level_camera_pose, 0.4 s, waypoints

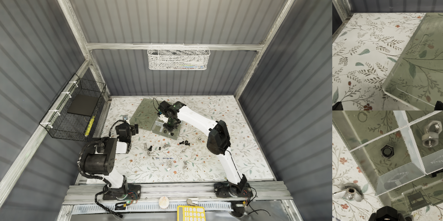R 32 771 472, -7 99 12, 69 -3 72, 20. L -265 797 523, -20 42 89, 98 9 18, 94. Camera 877, 0 77 64, 100 0 0
R508693368493599512569497572020 L434699381480542589598509518094

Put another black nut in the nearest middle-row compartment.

R499696379485598513544495589000 L434699381480541589598509518094
